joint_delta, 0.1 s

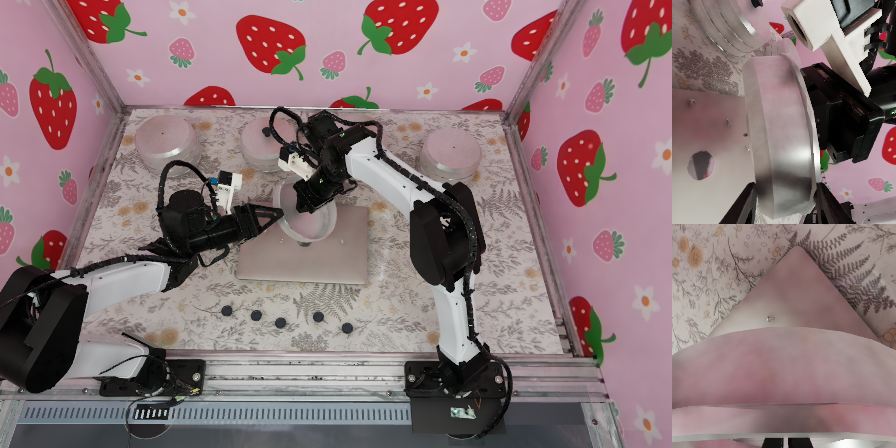R joints 35 119 104 -59 -24 -7, 341 15 123, -3 49 -87, 70 -61 -37, 5. L joints -24 78 27 32 36 -54, 294 70 160, 47 -85 -25, -26 -40 88, 41. Camera -144 -49 891, 50 -1 -87, 0 -100 2

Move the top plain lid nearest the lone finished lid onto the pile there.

R503526540462501492498 L500500498512510501488
